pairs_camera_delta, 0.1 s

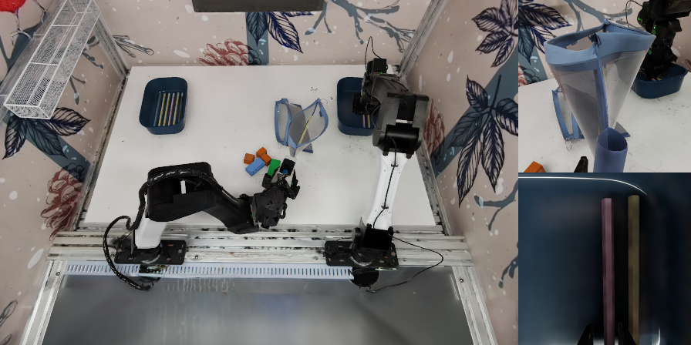R 389 -229 1095, 15 13 98, 99 6 -16, 15. L 90 -25 858, 37 -80 48, 93 37 -10, 14. Camera 882, -2 -47 -88

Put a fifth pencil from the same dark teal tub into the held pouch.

R: position x=-1 y=+2 z=+1 rotation rx=-0.4 ry=-0.3 rz=-0.2 grip=-15 | L: position x=+0 y=+0 z=+0 rotation rx=+0.0 ry=+0.1 rz=+0.0 grip=-14
